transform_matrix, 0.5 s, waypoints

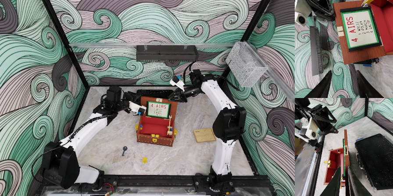R 391 -87 250, -4 88 -47, 92 -15 -36, 18. L 380 101 258, 66 -61 -43, -35 26 -90, 56. Camera -139 40 871, 65 1 -76, 0 -100 0
right matrix: 0.386 0.922 -0.042 0.391 0.451 -0.148 0.880 -0.087 0.805 -0.359 -0.473 0.250; gripper: 0.018
left matrix: -0.662 -0.348 0.664 0.380 -0.749 0.255 -0.612 0.101 0.043 -0.902 -0.429 0.258; gripper: 0.056

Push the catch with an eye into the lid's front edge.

right matrix: 0.377 0.925 -0.047 0.393 0.455 -0.141 0.879 -0.112 0.807 -0.353 -0.474 0.266; gripper: 0.019
left matrix: -0.665 -0.346 0.662 0.379 -0.746 0.255 -0.615 0.101 0.044 -0.903 -0.427 0.258; gripper: 0.057
